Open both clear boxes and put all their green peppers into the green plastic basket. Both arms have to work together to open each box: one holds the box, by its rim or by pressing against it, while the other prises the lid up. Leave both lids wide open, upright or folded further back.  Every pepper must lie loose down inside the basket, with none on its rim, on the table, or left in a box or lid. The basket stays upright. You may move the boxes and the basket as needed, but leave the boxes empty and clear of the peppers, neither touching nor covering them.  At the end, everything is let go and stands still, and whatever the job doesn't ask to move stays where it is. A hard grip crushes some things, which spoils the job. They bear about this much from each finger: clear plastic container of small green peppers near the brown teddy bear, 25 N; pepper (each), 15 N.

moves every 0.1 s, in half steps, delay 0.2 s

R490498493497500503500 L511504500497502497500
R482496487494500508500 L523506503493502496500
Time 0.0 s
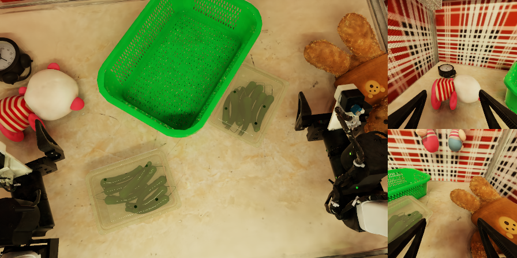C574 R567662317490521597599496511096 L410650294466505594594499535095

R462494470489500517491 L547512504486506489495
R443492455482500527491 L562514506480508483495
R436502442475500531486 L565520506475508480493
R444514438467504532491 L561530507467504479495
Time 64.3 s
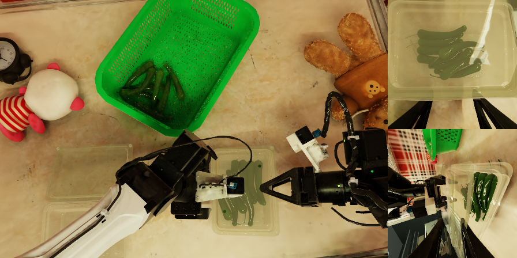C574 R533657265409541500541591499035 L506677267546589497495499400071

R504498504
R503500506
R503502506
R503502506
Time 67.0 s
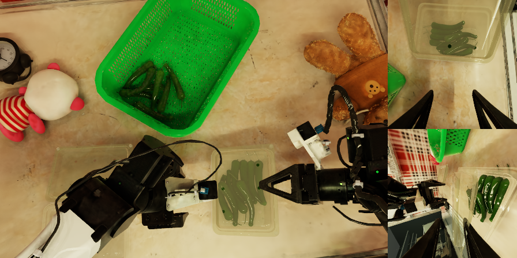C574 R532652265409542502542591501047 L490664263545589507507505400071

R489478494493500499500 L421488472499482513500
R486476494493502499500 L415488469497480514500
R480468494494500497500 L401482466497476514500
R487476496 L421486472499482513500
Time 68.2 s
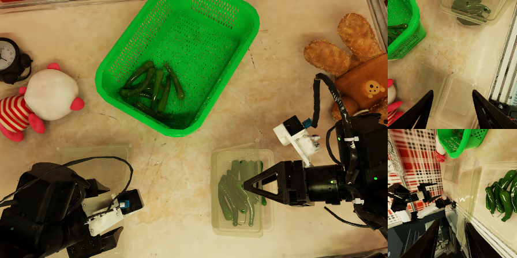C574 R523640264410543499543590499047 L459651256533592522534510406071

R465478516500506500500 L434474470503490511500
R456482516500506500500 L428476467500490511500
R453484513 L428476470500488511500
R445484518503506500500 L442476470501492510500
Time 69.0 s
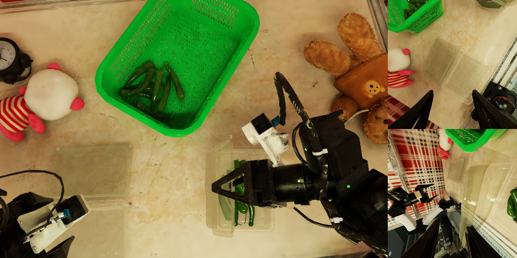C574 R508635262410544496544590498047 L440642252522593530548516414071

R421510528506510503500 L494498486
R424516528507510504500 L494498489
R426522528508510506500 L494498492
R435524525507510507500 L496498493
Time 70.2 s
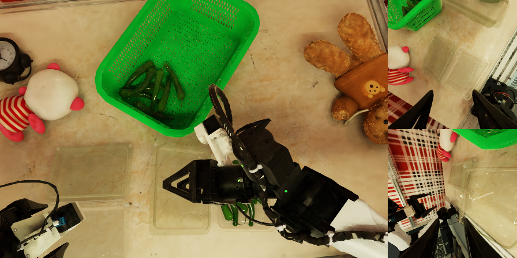C574 R492639265411545500545589502047 L438642249521593529547517413071

R545534469528468463500
R547534468533468462500
R547534470534468460500
R547536470537468460500
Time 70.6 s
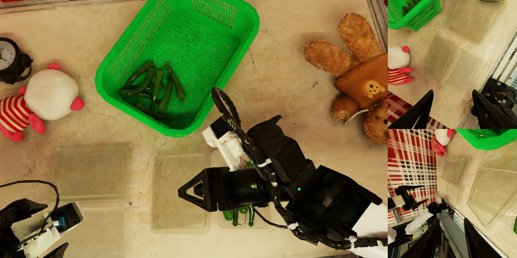C574 R497642261419558495556581518047 L438642249520593529547517413071

R547534470537466460500
R548534472537468460495
R550530476537468460495
R547528479537468460500
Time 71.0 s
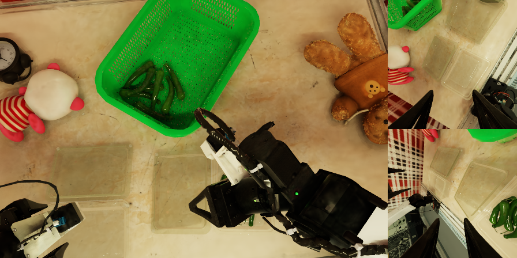C574 R503647256431572493564566539046 L438642249520593529547517413071

R547526482538468459500
R547526482537470458500
R548528483537470458500
R550528487537472458495
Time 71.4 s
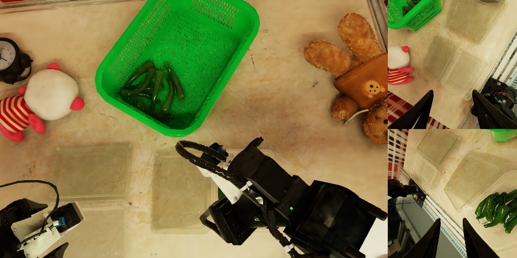C574 R507650251446584496566546560043 L438642249520593529547517413071

R548526489537472458495
R548524492537472458500
R547522493538472459500
R548524494537474458500
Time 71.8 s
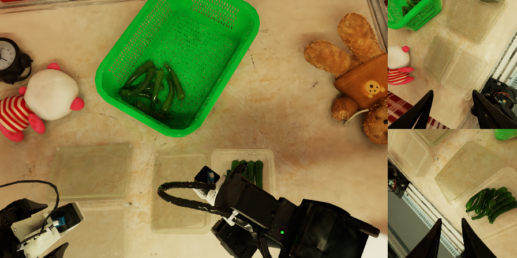C574 R512654246462592502561524576039 L438642249520593529547517413071

R547524496537474458500
R548526497538474456500
R548528500537474455500
R549528499538474453500
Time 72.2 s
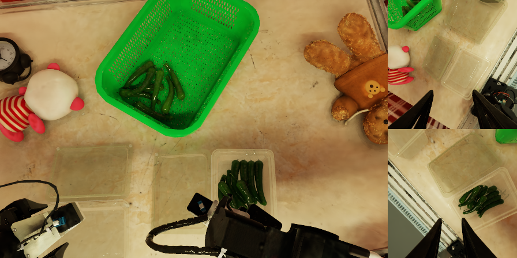C574 R516656243474596512552504585039 L438642249520593529547517413071

R552530501538476453500
R552530501540476452500
R557530503540476452500
R558532504540476452500
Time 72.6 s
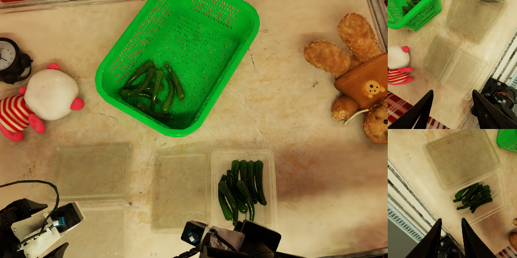C574 R520659240488596526536479591039 L438642249520593529547517413071

R557528509537480455500
R551522511533484459500
R545518514530486465500
R545516511527488468500
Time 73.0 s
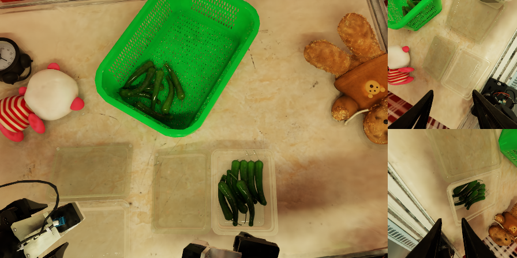C574 R523663238499592539519461590039 L438642249520593530547517413071

R545516511527488468500
R541512513523492472500
R540512514521494473500
R540510514521496476500
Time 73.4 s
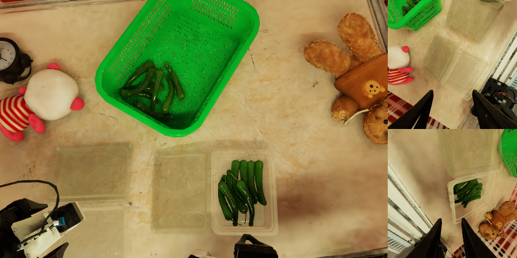C574 R526665237505588547508453588039 L438642249520593529547517413071

R537508514518496479500
R535506516514498480500
R531504517513500484500
R530504516510500484500
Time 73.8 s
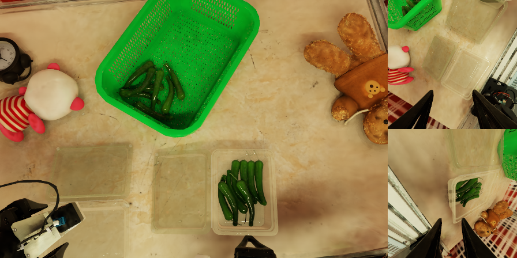C574 R527665237507586551504449586039 L438642249520593529547517413071

R530504516510500484500
R531504514510500484500
R527502513509502486500
R518500510507502490500
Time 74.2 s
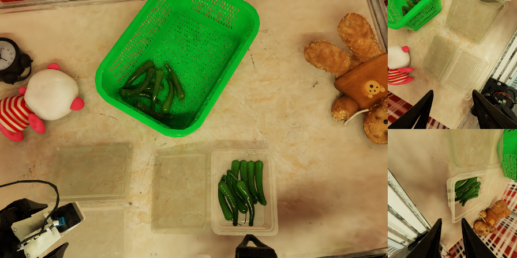C574 R528666238509585552503447585039 L438642249520593529547517413071

R508500506504502496500
R506500503
hold
hold
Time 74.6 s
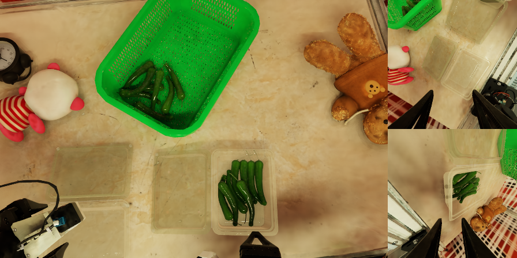C574 R531666239513583555501444583039 L438642249520593529547517413071

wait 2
R497510506
R499520513
R497536520
R490546527
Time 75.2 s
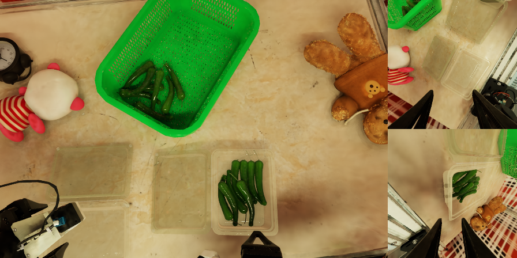C574 R532667240514582555501444583039 L438642249520593529547517413071

R484546527499498504500
R479540524500496506500
R476526513499496507495
R477514506499494507495
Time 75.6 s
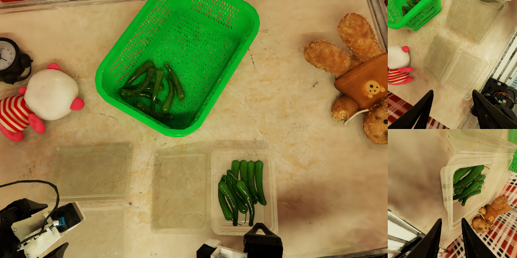C574 R533673244517582555502444583039 L438642249520593529547517413071

R480506503500494506493
R484504501500496503493
R487504501500496503493
R489504500499496501493
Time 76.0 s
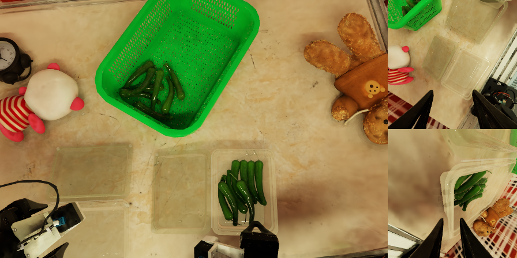C574 R532675245515582555502444583030 L438642249520593529547517413071

R490502501500496503493
R493502501499498501493
R496500501500500500493
R500500500500500500493
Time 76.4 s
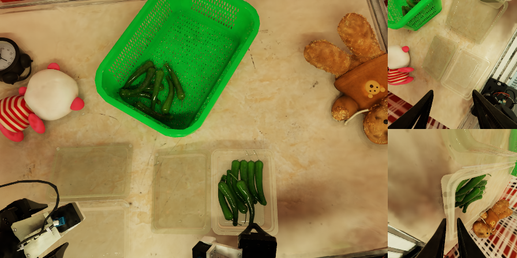C574 R531675245513583555501445583020 L438642249520593529547517413071

R499500499500500500493
R499500499499500501494
R500500497499500501495
hold
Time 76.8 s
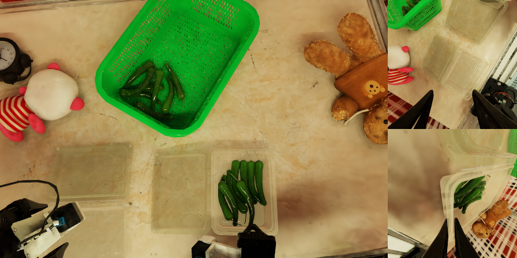C574 R531675245513582555501444583013 L438642249520593529547517413071

hold
R500500497499500501506
hold
R501490493
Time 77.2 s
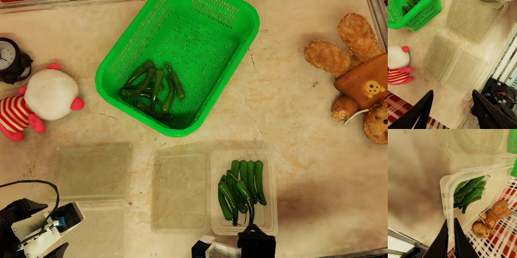C574 R531675245513582555501444583012 L438642249520593529547517413071

R501480487
R503460480
R503444472
R503438475
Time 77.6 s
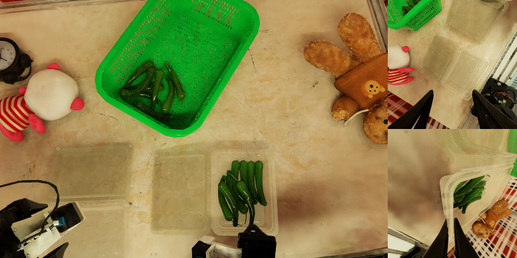C574 R531675244513582555501444583012 L438642249520593529547517413071

R507444479
R513460490501506499500
R513474496503506497500
R508480500
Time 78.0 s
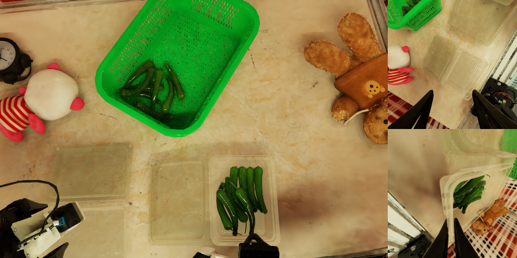C574 R530668240512583554501445584012 L438642249520593529547517413071

R504482501
R500484500
R499484499
R500486500
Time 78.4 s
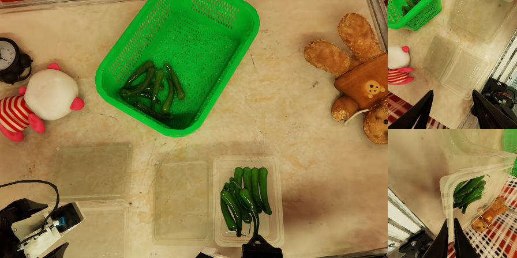C574 R532667240514583554501445584012 L438642249520593529547517413071

R501490501
R500494503
R500496503
R497498503
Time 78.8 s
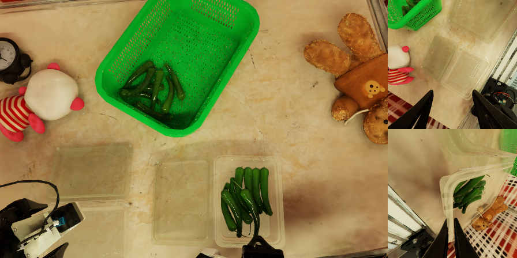C574 R532665240514583554502445584012 L438642249520593529547517413071

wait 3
R490486504501496501500
R483474508500492500500
R463446520499484501500
R450424530499478499500
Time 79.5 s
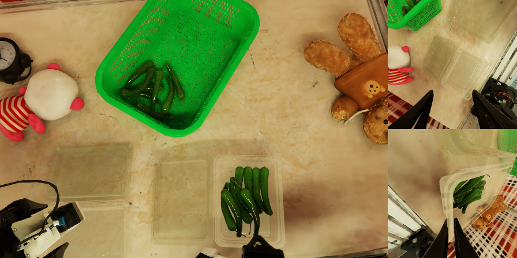C574 R530664240513583554502445583012 L438642249520593529547517413071

R439408549496470499500
R435404562494464497500
R445426569494464494500
R450446566492464494500
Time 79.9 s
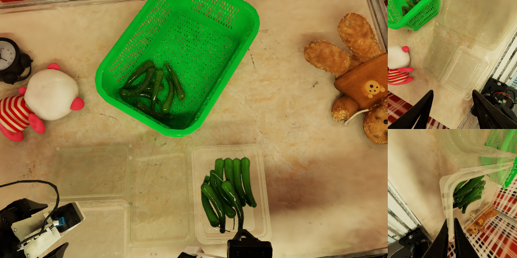C574 R520650246503584554498446584012 L438642249520593529547517413071

R452466559489464494500
R456484538487470496500
R445494541484470501500
R439500549480472506500
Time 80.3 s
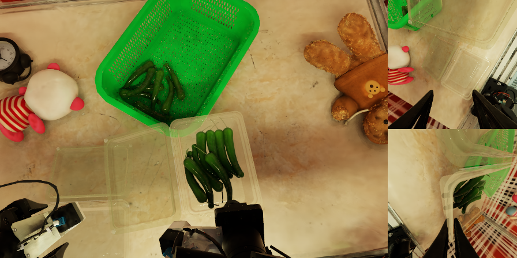C574 R516639258499585553488448584012 L438642249520593529547517413071

R431498564479472510500
R436498552483476511500
R432502548482476516500
R429506554479476518500
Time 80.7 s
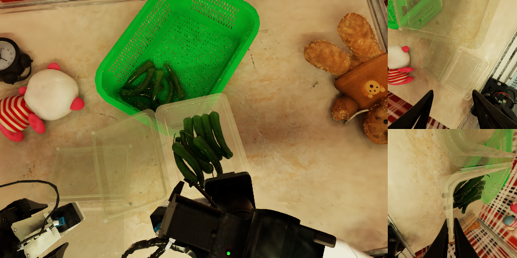C574 R512637268495589546482454587012 L438642249520593529547517413071

R421506568476476521500
R431506558480480520500
R425508552479480524500
R422508552476480527500
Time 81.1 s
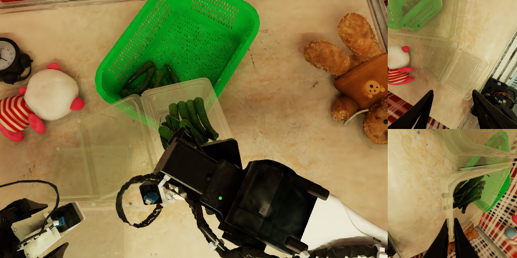C574 R507637278489592538480461590012 L438642249520593529547517413071

R414506561473482530500
R426508551479484524500
R433510538477486523500
R441510525479486521500
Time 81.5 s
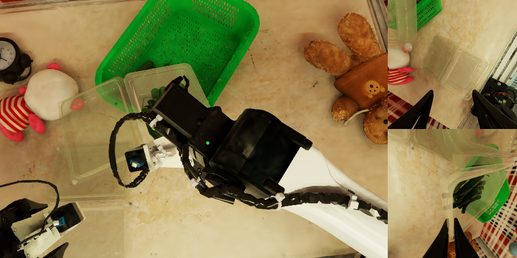C574 R499636289480593530481467592012 L438642249520593529547517413071

R439508524479486521500
R445510521480488520500
R452512520482490518500
R458512514483490517500
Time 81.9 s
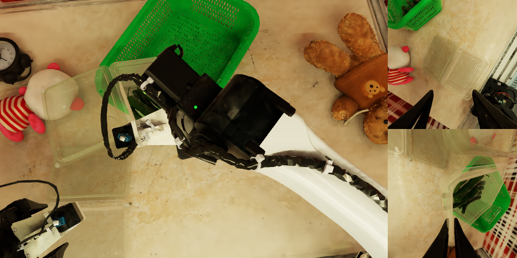C574 R493636293474594523481472594012 L438642249520593529547517413071

R460512508484490516500
R460510508487490516500
R460510511487490516500
R460510511487492516500
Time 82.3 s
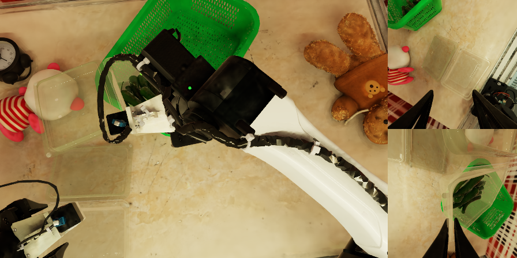C574 R491636295471594518481475595012 L438642249520593529547517413071

R463510511489492514500
R469512506490492513500
R472512503492492511500
R475512503492492511500
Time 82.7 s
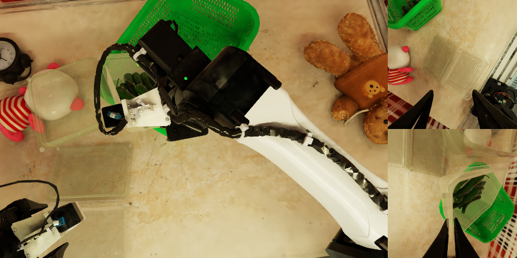C574 R489636297469594516481477596012 L438642249520593529547517413071

R473512504492492511500
R473512504493492510500
R475512506494492511500
R477512503496494510500
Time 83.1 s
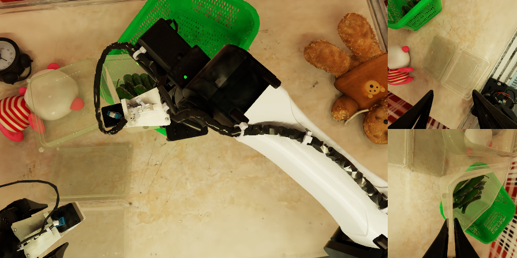C574 R488636296468594515481478596012 L438642249520593529547517413071

R480504503497494508500
R487504501499496507500
R492506500
R497504500
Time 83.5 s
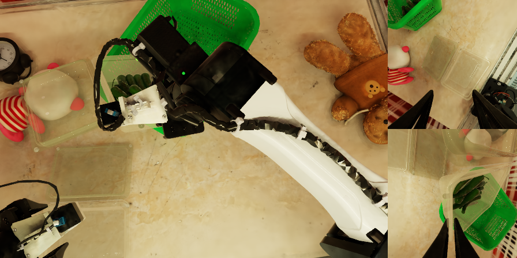C574 R486637297465593512480480596012 L438642249520593529547517413071

hold
hold
R503498500
R503496500
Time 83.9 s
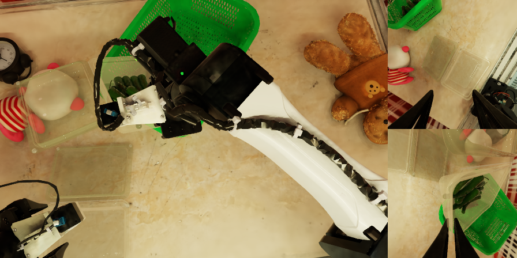C574 R485638297463592511479480596012 L438642249520593529547517413071

R503496500
R503496500
R503496500
R503496500
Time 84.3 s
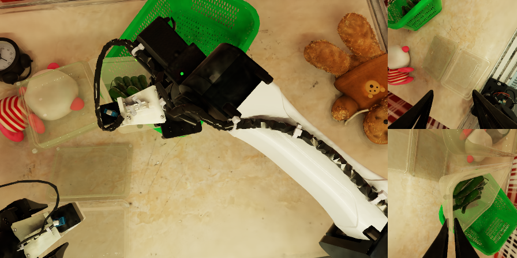C574 R485638297463592511479480596012 L438642249520593529547517413071

R503496500
R504498504496502501500
R506500511493504504500
R508504523484506513500
R507508533477508520500
R504516538467510527500
R499522541463510531500
R490524535460512537500
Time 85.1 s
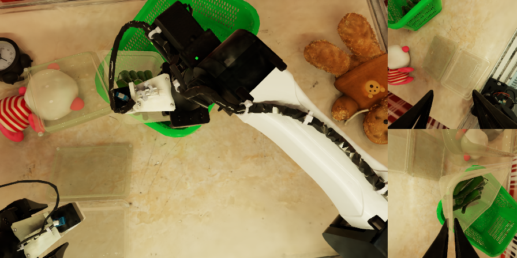C574 R489638302458590506485487598012 L438642249520593529547517413071

R486520528460512540500
R482516518459512541500
R483520514456512541500
R486522514456512541500
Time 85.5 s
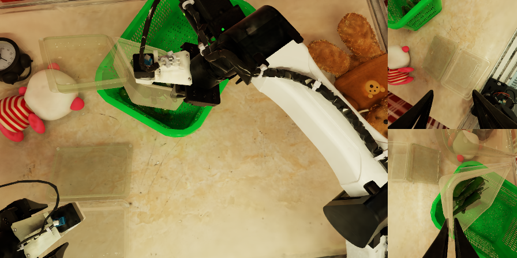C574 R491641309444583496495502600012 L438642249520593529547517413071

R490518516456512541500
R493506516458512542500
R494498517459512544500
R496494516462512544500
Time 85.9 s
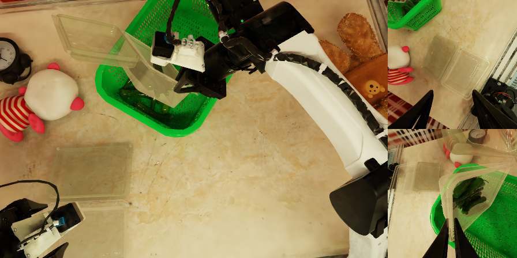C574 R493644313430570487502520598012 L438642249520593529547517413071

R496492513462512544500
R497490511466510542500
R499480510469510542500
R501470510473508544500
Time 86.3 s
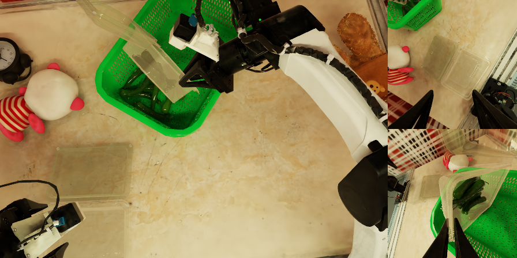C574 R495647316418554483506538592012 L438642249520593529547517413071

R501462510476508544500
R503454508480508545500
R501448507483508545500
R500444506484508547500
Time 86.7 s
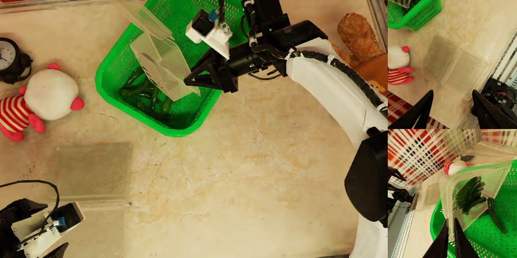C574 R497650319409538483507553585012 L438642249520593529547517413071

R497444506487508547500
R497444506490508547500
R497442506491508548500
R496430504496508547500
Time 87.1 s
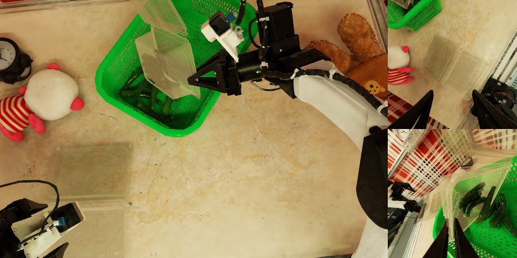C574 R498651319403520488504565576012 L438642249520593529547517413071

R497428503496508547500
R496428499494508542500
R496434493491508534500
R493428490493504524500
